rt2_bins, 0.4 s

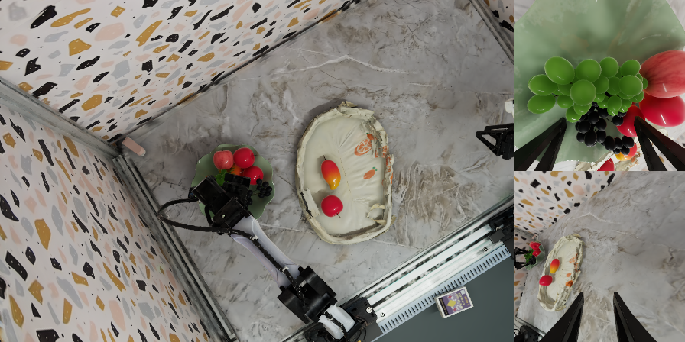R 261 -260 172, 68 34 -64, -4 -86 -50, 38. L 455 377 73, 25 -21 -94, 70 -64 33, 90. Camera 335 385 1430, 11 -7 -99, -50 -86 0

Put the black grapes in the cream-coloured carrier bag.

0 128 128 128 128 128 128 149 128 128 127 128 128 128 1
